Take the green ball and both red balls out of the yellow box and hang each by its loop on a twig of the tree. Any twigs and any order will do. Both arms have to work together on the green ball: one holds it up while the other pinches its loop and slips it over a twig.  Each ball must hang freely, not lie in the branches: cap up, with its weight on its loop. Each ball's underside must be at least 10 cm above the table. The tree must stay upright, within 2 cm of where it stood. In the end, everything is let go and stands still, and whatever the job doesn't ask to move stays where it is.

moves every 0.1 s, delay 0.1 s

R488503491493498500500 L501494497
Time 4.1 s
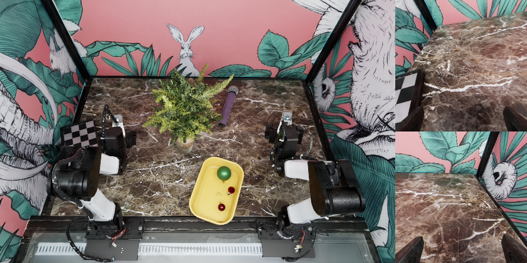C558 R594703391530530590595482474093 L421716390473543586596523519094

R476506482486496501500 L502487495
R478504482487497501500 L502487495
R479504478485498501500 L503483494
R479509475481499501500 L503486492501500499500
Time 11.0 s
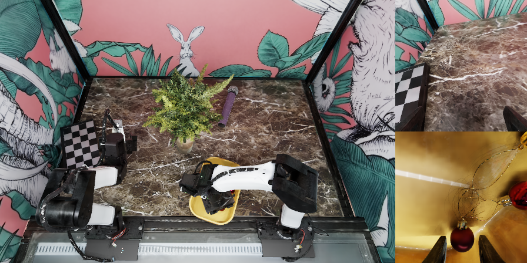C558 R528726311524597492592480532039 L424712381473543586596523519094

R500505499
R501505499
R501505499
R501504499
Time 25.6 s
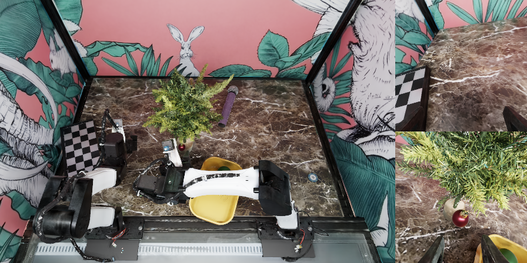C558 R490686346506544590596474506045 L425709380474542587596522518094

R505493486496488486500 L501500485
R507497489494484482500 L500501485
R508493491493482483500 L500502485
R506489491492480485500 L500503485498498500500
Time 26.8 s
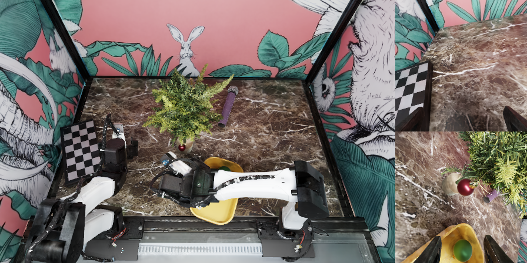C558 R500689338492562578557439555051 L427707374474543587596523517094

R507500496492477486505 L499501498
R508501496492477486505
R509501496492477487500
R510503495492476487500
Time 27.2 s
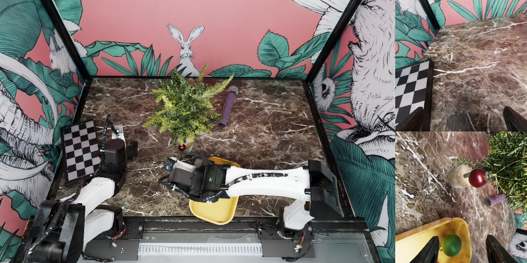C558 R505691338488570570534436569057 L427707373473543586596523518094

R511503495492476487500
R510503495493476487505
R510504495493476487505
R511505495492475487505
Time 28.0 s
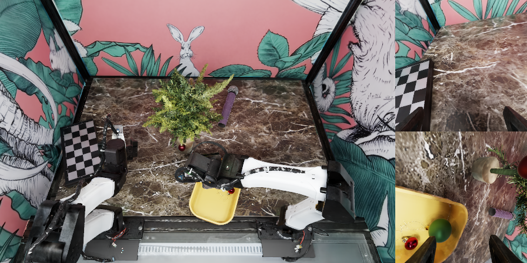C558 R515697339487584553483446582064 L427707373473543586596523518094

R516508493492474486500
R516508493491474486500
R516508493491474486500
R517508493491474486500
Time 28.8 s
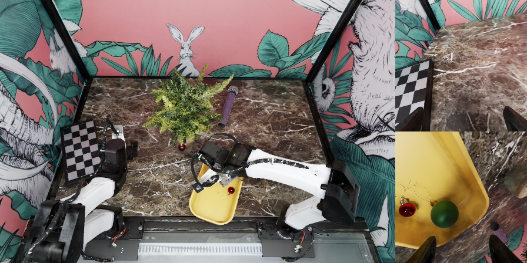C558 R526703340495594535434470569064 L427707373473543586596523518094

R510509493493482490500
R509510493493483490500
R510510494492484490500
R508508495493487492500
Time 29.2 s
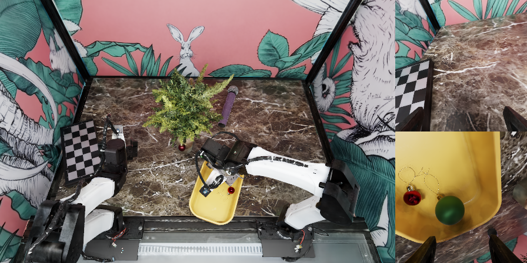C558 R528705340497595531424478561064 L427707373473543586596523518094

R507507495493488492500
R506507495493487492500
R507508496493486491500
R506505496494487492500
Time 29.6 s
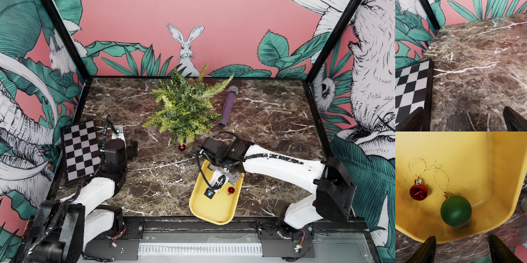C558 R531708340502596527416487553064 L427707373473543586596523518094

R503502496495491495500
R501499496496494497500
R500498496497496499500
R500498496497497499500
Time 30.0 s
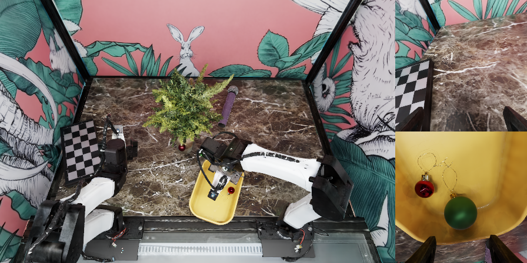C558 R532709340505597525412493546064 L427707373473543586596523518094

R500497496497498499500
R499497497
R499498498
hold
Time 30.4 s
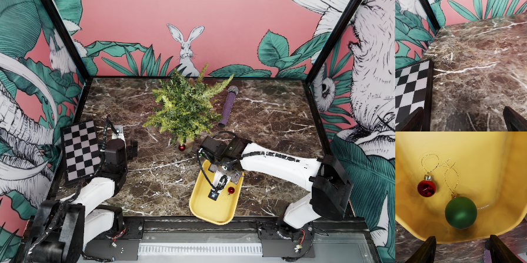C558 R532708339505597523411494545064 L427707373473543586596523518094

R501501499
hold
hold
hold
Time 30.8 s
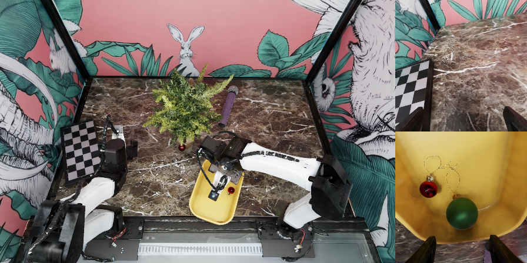C558 R532708339506597522411495545064 L427707373473543586596523518094

R502511506
R504521510499500500500
R503522509
R502525508
R499522507
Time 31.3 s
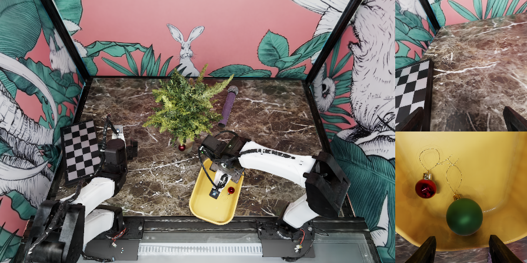C558 R533713341507598521411497546064 L427707373473543586596523518094

R500522507500499502500
R500518506
R499515504
R498514503
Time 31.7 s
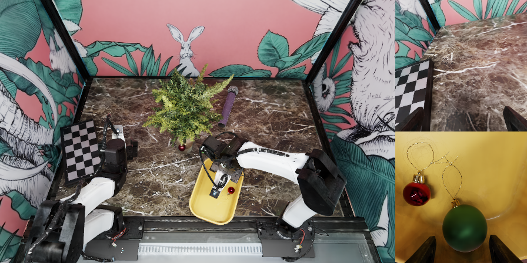C558 R534718343507598520411497546064 L427707373473543586596523518094

R499514502
R500515502
R501514502
R501514502
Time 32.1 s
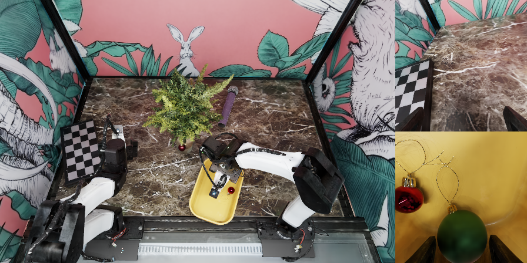C558 R533721344506598520411496545064 L427707373473543586596523518094

R501511501
R501509500
R501506499
R502506499
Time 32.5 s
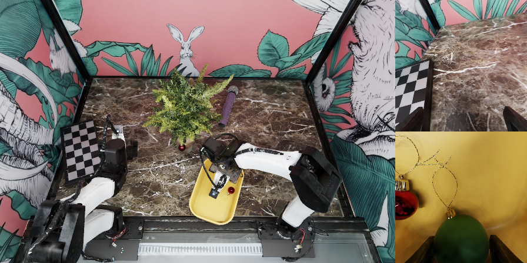C558 R533723345505598521411495545064 L427707373473543586596523518094

R502505499
R502505499
R502504499
R501503499
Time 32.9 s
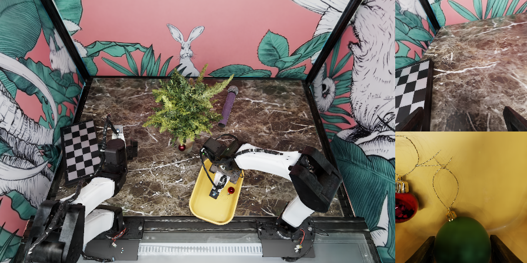C558 R534724344505598521411495545064 L427707373473543586596523518094

hold
hold
hold
hold
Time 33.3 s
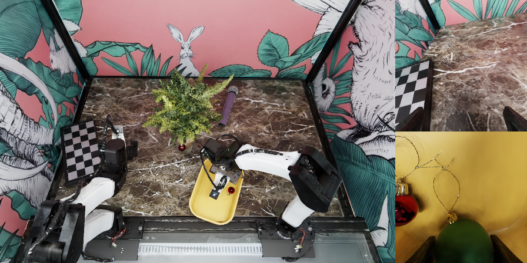C558 R534725344505598521411495545064 L427707373473543586596523518094

R500499500500499499487
R500499500500499499487
R500498498499499499492
R500496497500500500494
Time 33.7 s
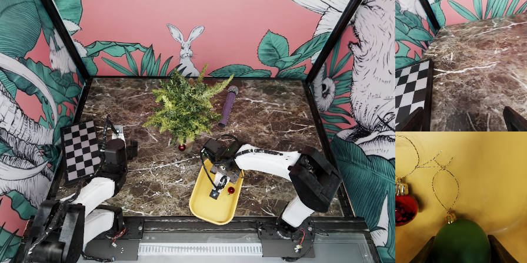C558 R534725344505598521411495545057 L427707373473543586596523518094

R500492497500500500494 L502486504500501498500
R500489496500500499494 L505472508501501496500
R501486497500500500504 L507457512502502494500
R500486498 L506464511502502495500
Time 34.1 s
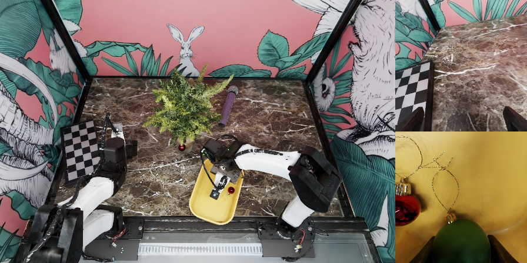C558 R534725344506598520411497545057 L427703374474542587596522518094

R497474494 L507461508500503494500
R495462490 L509457506497504492500
R494452490501504506500 L512440507499505490491
R497450492500508510500 L513430506501505489491
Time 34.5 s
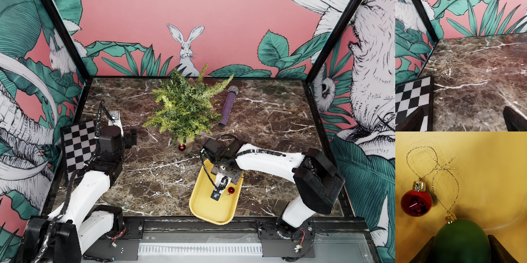C558 R533718342505598520410496543057 L430684379480539590598514515090

R502457498499512512500 L512445500498505490486
R504464501498513512500 L512459497496504492491
R504468506498513513500 L512468496495504493495
R500475505498510510500 L509480496495503494500
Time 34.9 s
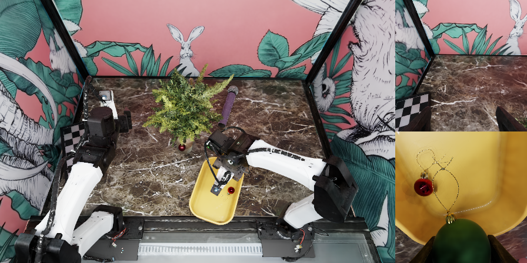C558 R534708342497598518416488553057 L433665380487537592599506512077

R499468509499511514500 L515470497497505493490
R499460514499513517500 L521459497497506492490
R501451521499516521500 L532445497499508490485
R501446524499517523500 L538441495501508489489
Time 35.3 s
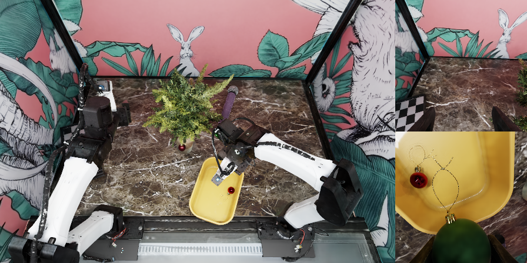C558 R536702346489598517424481562057 L438654380493538592600501507065

R502446523498516524500 L543451493500508489484
R502447521498516524500 L545459493498507490489
R503445520497515524500 L547464495497506491485
R502443520498515524500 L548465496498505491490
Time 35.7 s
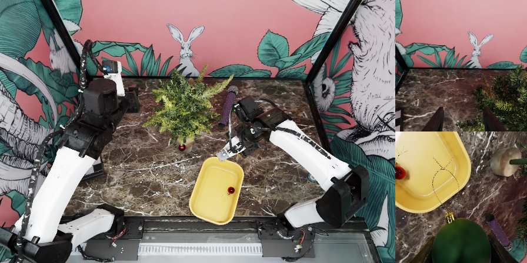C558 R539687358471594520445467577057 L458633378513533593599488491042

R501447518498513522500 L542473497498503492487
R500456514497511520500 L536479498498501493492
R500464512495510518500 L531483500498500494500
R498475507495507513500 L519488501499498496500
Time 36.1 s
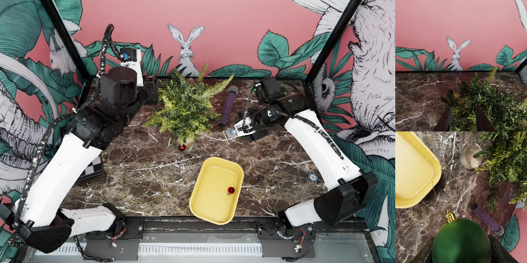C558 R542673364457587524463459584057 L474624377523532592597480483029

R499472509497507514500 L521489502499499496500
R500468510497507515500 L525488501499499496500
R503462515498509516500 L536485501500501495500
R500468511499507513500 L526489502500500497500
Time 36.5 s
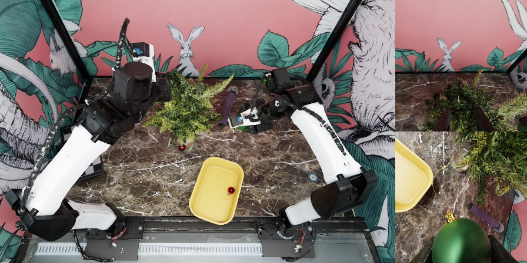C558 R543667368451584525473459587057 L482621376527531591595477480029

R500470509498507514500 L524492502500499497500
R502469510497507515500 L527491502500499496500
R505463515497509516500 L535488502500500495500
R501469511498507513500 L528492502500500497500
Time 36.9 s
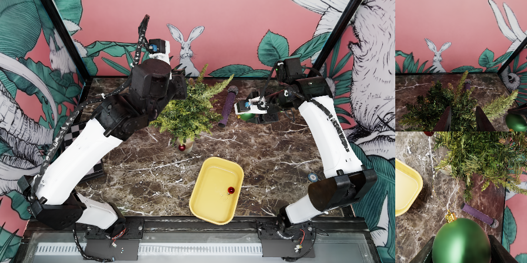C558 R546660373445578528486458589057 L493618376531530590594474476029

R500470508498506514500 L527496503500499497500
R501469508497507515500 L529497502500499497500
R505464514497509517500 L538494501500500495500
R502470510498507514500 L530495502500500496500
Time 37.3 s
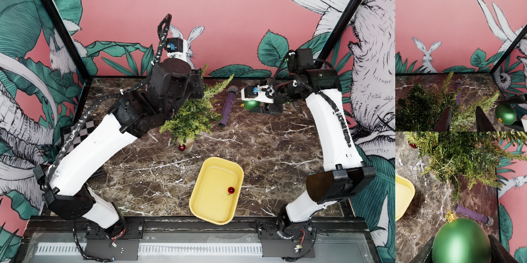C558 R548652378439572532498458591057 L505617375535529589592471473029

R501472509497506514500 L529497503500500496500
R500472509496507515500 L531497503500499495500
R502469513497508516500 L537496502501500494500
R501474509497506514500 L532498502501500495500
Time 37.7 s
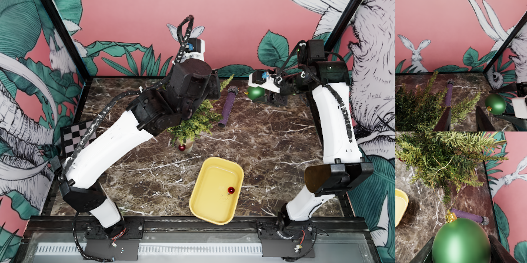C558 R551645383434566535510461591057 L516617375539529588590468471029

R498478506497505513500 L526500503501499496500
R495481504497504512500 L521497504501498495500
R494483505497504511500 L520494503502499495500
R495482506499504510500 L518495503501499495500
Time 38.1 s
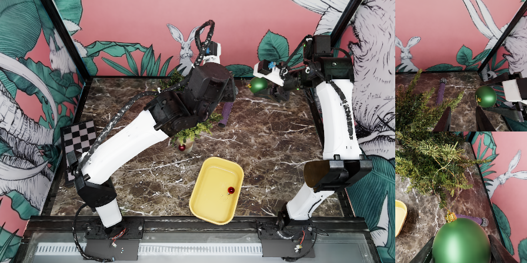C558 R552642385430562537519466592057 L525619374541528587589467469029

R496482506500504509500 L516497504501499496500
R497483506501503508500 L514497504501498496500
R497483506502503507500 L512498504501498497500
R497484506502502506500 L511497503501498497500
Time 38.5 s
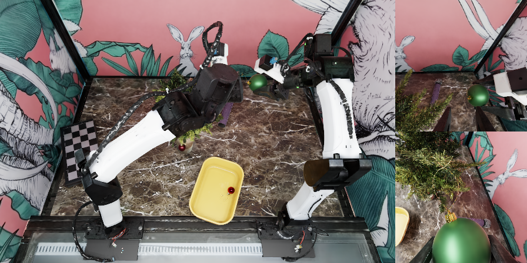C558 R551641386428559537524471593057 L529619374542527586588465468029

R496484506502502506500 L511497504501499497500
R496484506502502506500 L511497504501499497500
R497486504502501506500 L509498504501499497500
R497486503503501505500 L507498503
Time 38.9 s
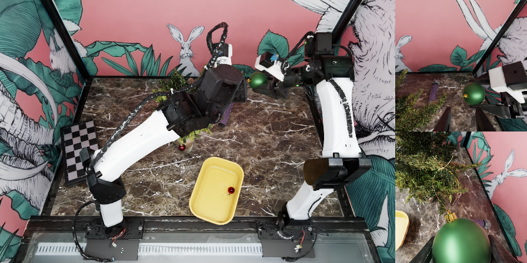C558 R551640387428558538526472592057 L532619374543527586587464468029

R497486503503500504500 L504498503
R497487503504500504500 L504498503
R497487502504500504500 L503499504
R498490501503500503500 L503499503
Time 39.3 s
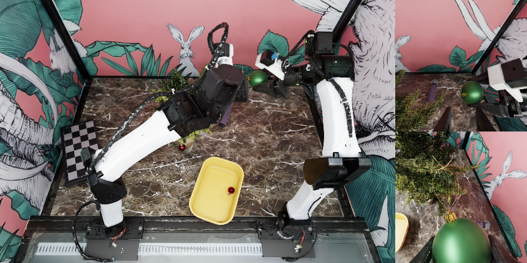C558 R550638388427556539528472592057 L533619374543526586587463467029

R499493500 L503499503
R500495499 L502499502
R500495498
R500496498
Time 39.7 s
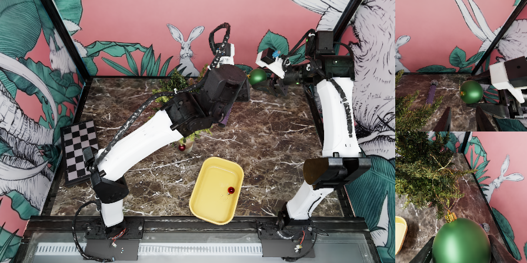C558 R550637389426554539528472592057 L534619375543525587587463468029

R500497498
R500497498
R500497498
R500497498
R500497498
R500498498
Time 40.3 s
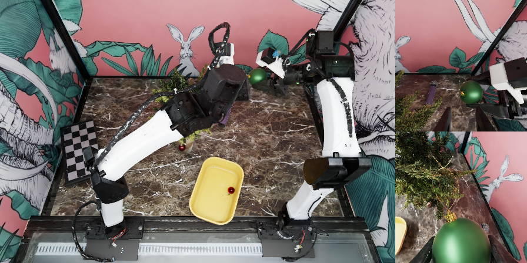C558 R550637389426554540528472592057 L533618375543525587587462468029

R500499498
hold
hold
R500502501
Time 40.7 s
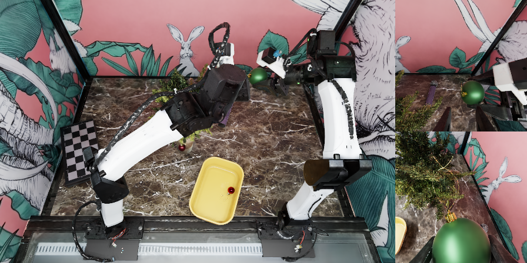C558 R550636388426553540528471591057 L533618375543525587587462468029

R500502501
R500502501
R500502501
R500502501
R500502501
R500502501
R498505500 L497505509500501499500
R496507500 L495509516500502498500
R496508500 L496511516500503498500
R495507500 L495505517500503498500
R495505499 L496493512502503496500
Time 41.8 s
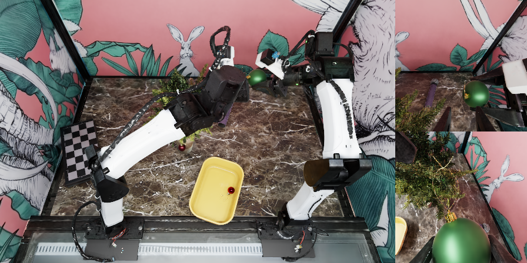C558 R550638389426554539528472592057 L534624379543527586587462468029

R495504499 L498490510502503496500
R497503499 L498493508502502498500
R498501500 L499496508
L501497509
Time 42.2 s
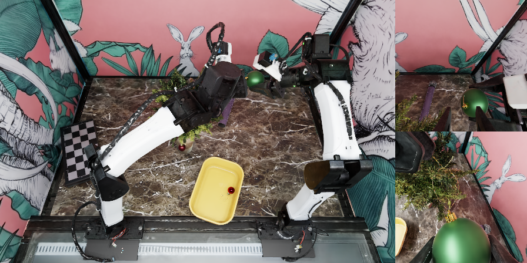C558 R548639388425554540528471592057 L534623382545525586585459468029

L502498511
L503500512
R499502499 L503502512
L502501509
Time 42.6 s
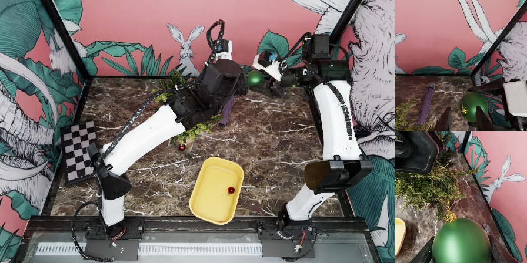C558 R548639389426554540528471591057 L535623384545525586585459467029

L501499506
L499498505
L498498504
L498499504
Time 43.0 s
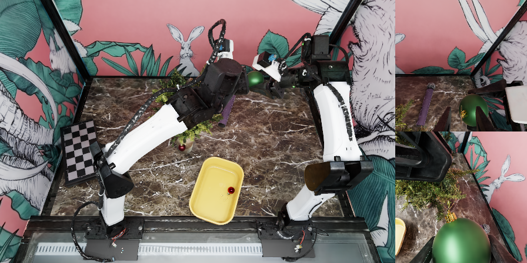C558 R548639388426554540529471591057 L535623385545525586585459467029

L498499504
L499499504
L499499502
hold
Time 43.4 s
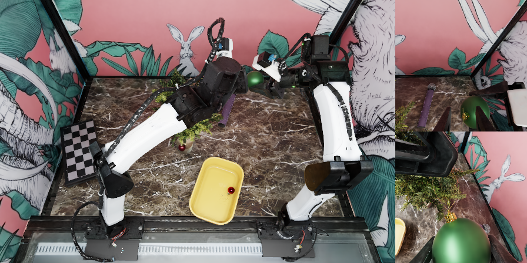C558 R548640388426554540529471591057 L535623386545524586585460467029

hold
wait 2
L501500502
L501501503
L502501503
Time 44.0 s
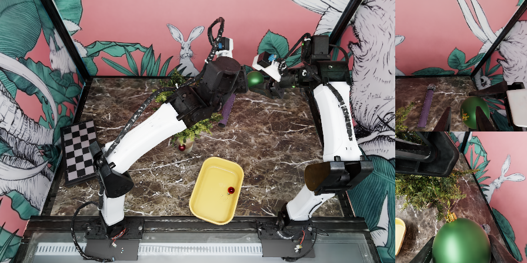C558 R548640388426554540529471591057 L535623386546524586585460466029

L501502502
hold
hold
L500501501500500500470
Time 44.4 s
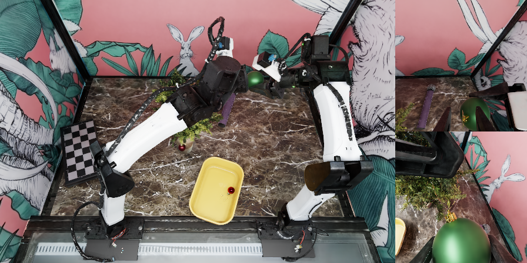C558 R548640388426554540529471591057 L535623386546524586585460466029

L501501500500500500470
L500501500500500500490
L501502499
hold
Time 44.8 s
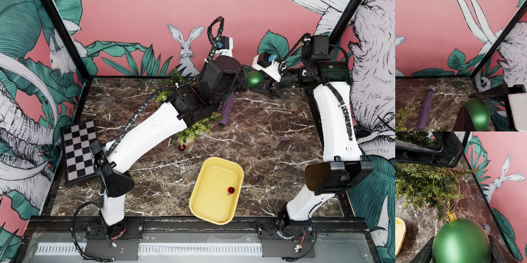C558 R548640388426554540529471591057 L535623386545524586585460466000

hold
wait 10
L500501500500500500514
L500501500500500500509
L501503500499500500506
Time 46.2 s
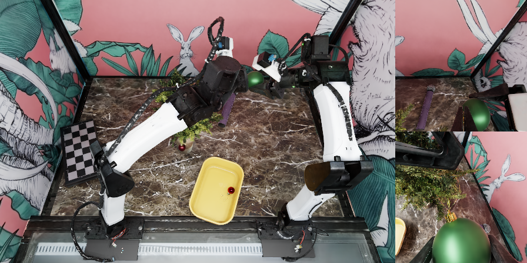C558 R548640388426554540529471591057 L535624387545524586585460466011

L501502500
hold
hold
hold
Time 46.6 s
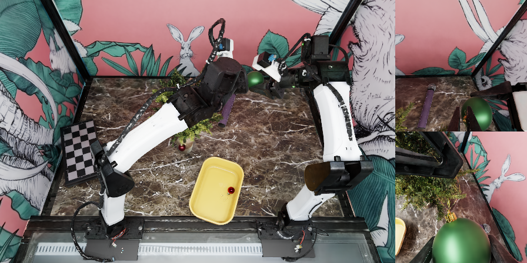C558 R548640388426554540529471591057 L536625387545525586585460466009

hold
L500498500500500499491
L500498500500500499491
hold
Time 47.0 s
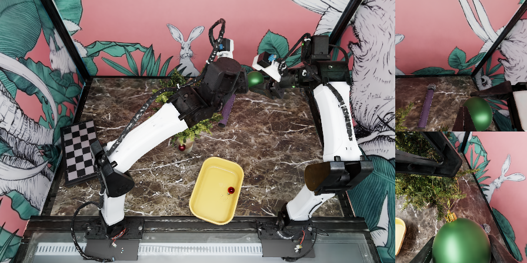C558 R548640388426554540529471591057 L536625387545525586585460466000

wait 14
R498500499 L498499500
R496500499 L496499499
R494501499 L494500499
R493502499 L493501499
R492503498 L492502498
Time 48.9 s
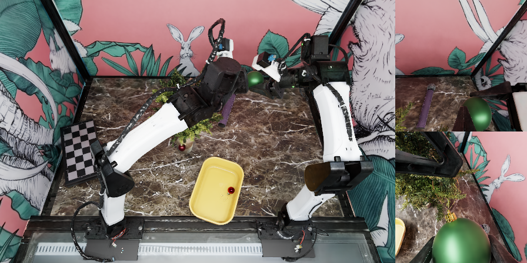C558 R548640389426554541529470591057 L535625387545525586585460467000

R492502498 L491502498
R492502498 L491501498
R492501498 L492501498
R492502498 L492501498
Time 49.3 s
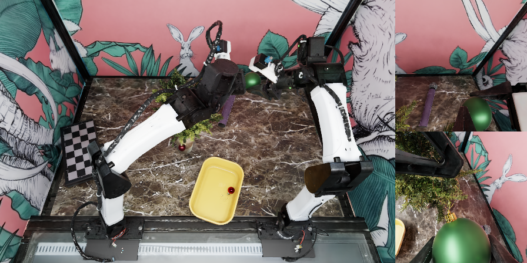C558 R546641388426554540528470591057 L534626387545525586586460467000

R493502498 L492501498
R492502498 L492501498
R492501498 L492501498
R492501499 L492501498
